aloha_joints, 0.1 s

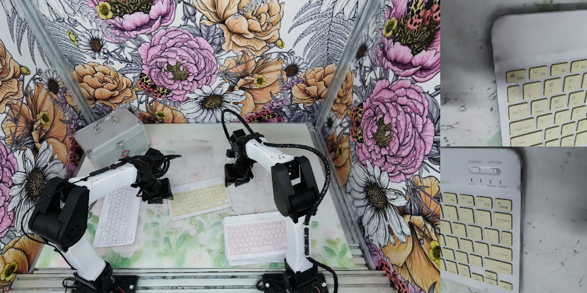R joints 21 117 90 -61 -19 7, 346 -114 68, -9 31 -95, 22 -92 -32, 40. L joints -22 99 63 -45 13 -35, 291 141 52, 4 -27 -96, 18 -95 27, 40. Camera -147 -66 877, 65 0 -76, -1 -100 0
[-0.391, 1.728, 1.105, -0.792, 0.227, -0.604, 0.43, 0.363, 2.036, 1.573, -1.072, -0.335, 0.126, 0.42]

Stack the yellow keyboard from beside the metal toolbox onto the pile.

[-0.361, 1.704, 1.065, -0.740, 0.283, -0.641, 0.43, 0.387, 2.106, 1.614, -1.049, -0.343, 0.143, 0.42]
